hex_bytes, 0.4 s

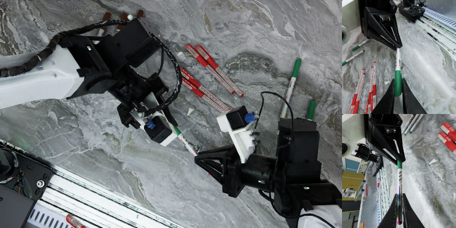R 61 671 11, -84 50 21, 54 71 45, 9. L -4 672 78, 61 63 -49, -74 22 -63, 13. Camera 746, 0 99 14, 100 0 0

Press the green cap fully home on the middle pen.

7EE8058068068227C9FFF7E77F67FC7F6831812FFF
